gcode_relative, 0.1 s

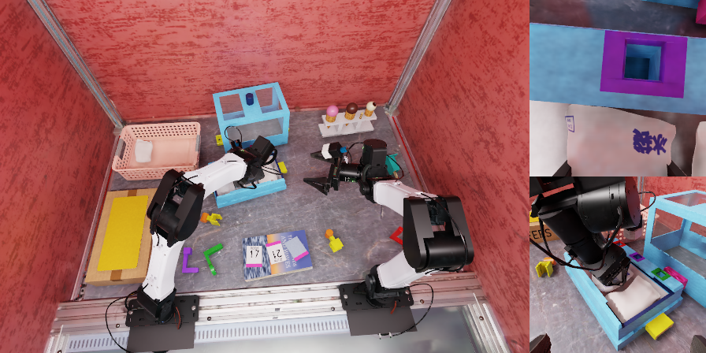R 347 -153 167, 36 91 -22, 93 -37 1, 88. L 416 58 37, 44 13 -89, 32 -95 2, 51. Camera -119 4 887, 53 -1 -85, -6 -100 -2

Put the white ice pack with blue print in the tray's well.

T1 G91 G1 X0.0 Y0.0 Z0.0 A0.0 B0.0 C0.0 S89.2
T2 G91 G1 X0.7 Y0.9 Z-0.2 A-0.2 B-0.2 C0.4 S47.8
